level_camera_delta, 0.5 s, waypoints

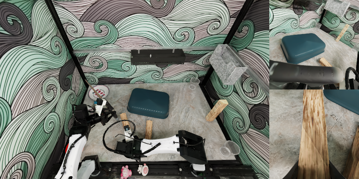R -57 819 302, -17 73 66, 95 -5 30, 45. L -153 648 406, 79 25 55, 61 -28 -74, 27. Camera 897, -2 74 67, 100 3 0

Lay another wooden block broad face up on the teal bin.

R493480500502500507455 L500499500500500500473
